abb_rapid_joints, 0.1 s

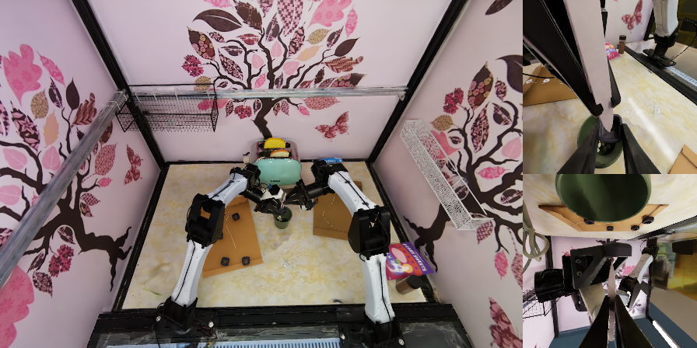R joints 17 138 126 -79 -72 88, 398 -17 191, -28 91 -32, -96 -29 -1, 9. L joints -18 139 117 -67 67 88, 394 5 130, -29 -87 -40, -95 31 1, 30. Camera -85 39 907, 65 5 -76, 8 -100 0
T_ROB_R: MoveAbsJ [16.8,137.6,125.6,-79.4,-71.8,88.4], vmax, fine, tool0;
T_ROB_R: g_MoveTo 9.0;
T_ROB_L: MoveAbsJ [-18.5,138.7,116.9,-67.1,67.5,87.7], vmax, fine, tool0;
T_ROB_L: g_MoveTo 30.0;

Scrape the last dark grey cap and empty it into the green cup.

T_ROB_R: MoveAbsJ [14.7,137.5,125.3,-79.7,-77.5,88.4], vmax, fine, tool0;
T_ROB_R: g_MoveTo 0.0;
T_ROB_L: MoveAbsJ [-18.2,138.5,116.4,-66.4,67.7,87.3], vmax, fine, tool0;
T_ROB_L: g_MoveTo 19.4;
